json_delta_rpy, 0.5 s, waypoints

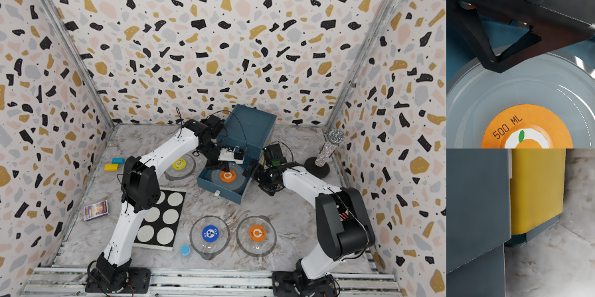R 353 -156 82, 38 37 -85, -36 -79 -50, 93. L 369 -46 128, -10 -52 -85, -98 20 0, 0. Camera -139 -43 866, 64 1 -77, 2 -100 0

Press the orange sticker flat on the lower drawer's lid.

{"right": {"position": {"x": -0.7, "y": 1.4, "z": -9.2}, "rotation": {"roll": -0.7, "pitch": 1.3, "yaw": 0.0}}, "left": {"position": {"x": 0.0, "y": -2.0, "z": 2.0}, "rotation": {"roll": -0.6, "pitch": -0.3, "yaw": -0.4}}}
